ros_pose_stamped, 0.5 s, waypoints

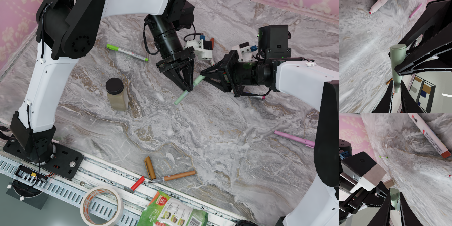R 331 -15 88, 2 83 -55, -18 -54 -82, 16. L 277 19 89, -53 -66 -54, -18 -54 83, 12. Camera -84 -78 703, 40 16 -90, 38 -93 0
right_pose: {position: {x: 0.3306, y: -0.0148, z: 0.0877}, orientation: {x: -0.877, y: 0.083, z: 0.035, w: 0.473}}
right_gripper: {position: 0.0157}
left_pose: {position: {x: 0.2769, y: 0.0187, z: 0.0892}, orientation: {x: 0.853, y: -0.207, z: -0.202, w: 0.435}}
left_gripper: {position: 0.0117}

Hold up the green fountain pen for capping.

right_pose: {position: {x: 0.3307, y: -0.0163, z: 0.0864}, orientation: {x: -0.877, y: 0.085, z: 0.034, w: 0.472}}
right_gripper: {position: 0.0000}
left_pose: {position: {x: 0.2812, y: 0.0400, z: 0.1038}, orientation: {x: 0.852, y: -0.208, z: -0.203, w: 0.435}}
left_gripper: {position: 0.0358}
